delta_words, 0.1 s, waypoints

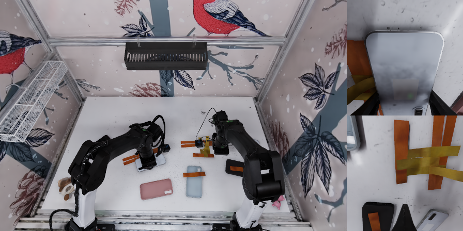R 204 842 449, -1 99 13, 4 -13 99, 0. L -139 891 412, -1 100 -2, 34 -1 -94, 72. Camera 912, -1 78 62, 100 1 0

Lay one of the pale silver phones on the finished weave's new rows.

R right 0 tipaway 0 L left 2 up 2 tipaway 0 close 12
